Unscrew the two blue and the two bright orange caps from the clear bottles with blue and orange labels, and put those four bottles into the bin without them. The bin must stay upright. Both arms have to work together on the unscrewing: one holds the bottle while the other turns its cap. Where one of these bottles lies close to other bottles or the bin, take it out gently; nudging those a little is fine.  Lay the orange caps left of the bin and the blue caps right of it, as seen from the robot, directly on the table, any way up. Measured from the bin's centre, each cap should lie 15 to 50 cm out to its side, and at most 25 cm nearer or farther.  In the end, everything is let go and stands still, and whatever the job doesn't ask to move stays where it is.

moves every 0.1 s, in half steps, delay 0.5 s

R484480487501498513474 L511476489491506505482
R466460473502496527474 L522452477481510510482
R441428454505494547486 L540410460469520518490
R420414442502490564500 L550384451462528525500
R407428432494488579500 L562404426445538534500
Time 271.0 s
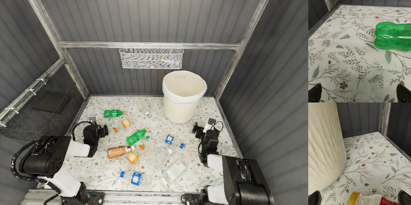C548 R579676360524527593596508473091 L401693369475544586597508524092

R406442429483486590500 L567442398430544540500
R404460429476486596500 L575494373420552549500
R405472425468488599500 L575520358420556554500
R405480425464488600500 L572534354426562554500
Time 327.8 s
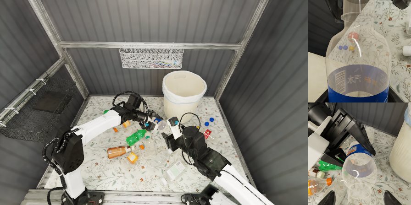C548 R516644332451543576583498555055 L508655348588547493459567438056

R499502497500498500464
R499502497501498498476
R499500497501498498477
R499502497501498498477
L500500500500500500528
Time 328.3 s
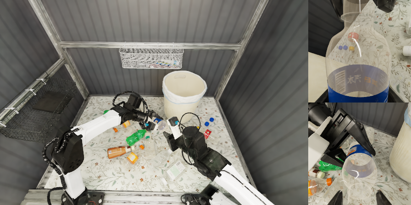C548 R516644332451543576583498555030 L508655348588547493459567438056

L500500500501500498528
L500500500500500500524
L500498500
L475486503
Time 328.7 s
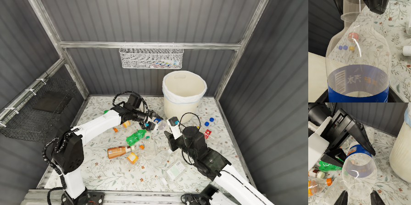C548 R516644332451543576583498555024 L508655348588547493459567438056

L448474505503500499500
R509472510498506499490 L409456495509498499483
R518446520496510498490 L380446488513496499483
R529402535493516495490 L378460455532490506490
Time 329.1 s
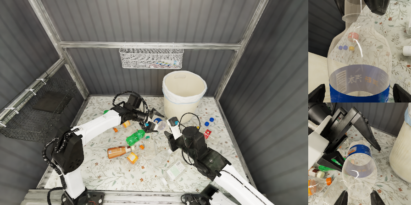C548 R516644332451543576583498555024 L508655348588547493459567438083

R541370547493522495490 L389482427546486510500
R551366551490526494490 L402504417555478518500
R558382547485526490490 L410502435563470521500
R567408553479528489490 L415500455566462524500
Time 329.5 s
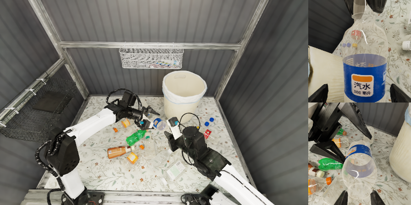C548 R516644332452544575583497555024 L500648350589546497462570440071

R575422561474530489490 L414502463563458526500
R585444571473532491490 L408506465559454530500
R591458578474532496490 L404506465554450533500
R594480581475532498490 L413510475543454533500
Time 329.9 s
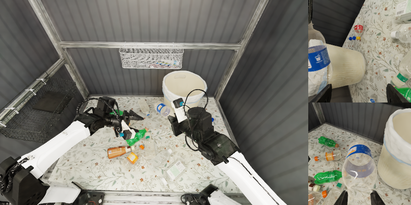C548 R521621341459543580589497546024 L480640336588546514464582456066

R595488586476530501490 L418522484532456532500
R577496570480524501490 L442534509515464528500
R564500556482518501490 L465546522502472522500
R534508522486510503490 L479546530495478517500
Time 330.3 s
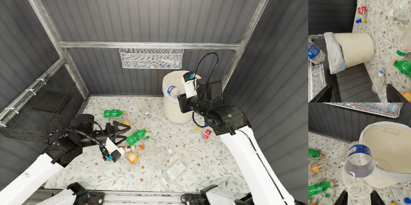C548 R533603355475549584595497530024 L467635323580542544462591482066

R514508503488504502490 L488538525495484513500
R503512488490500503490 L494532521496488509500
R499504491495500502490 L496530520496490509500
R500504496 L500524517497494507500
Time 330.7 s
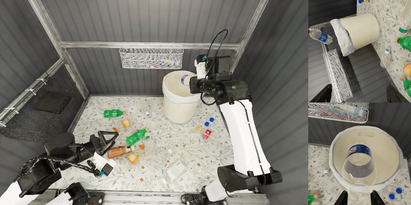C548 R548599371490555583599498513024 L457630315570536562457590495066

R502502496 L502512512
L502502505
L501496503
L502494501
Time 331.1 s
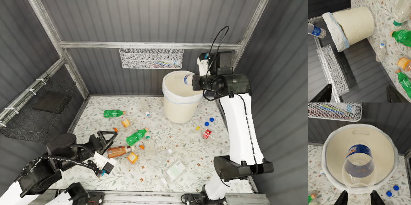C548 R551599373491558581599499511024 L455633317564539566454588492066

R501504503 L502494501
R501504503 L502494501
R501502503 L503494499
R501502503 L503496499
